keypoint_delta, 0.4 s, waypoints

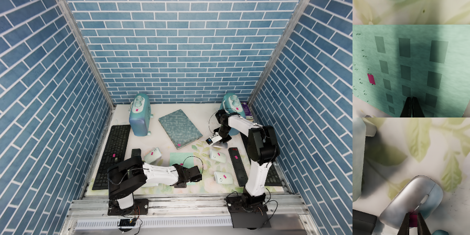R 288 841 497, -1 100 0, -47 0 88, 11. L 24 869 283, 2 91 41, 1 41 -91, 0. Camera 884, 0 77 64, 100 0 0

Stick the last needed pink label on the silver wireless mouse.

R503490498499500511509500493 L501505501498503489498504490
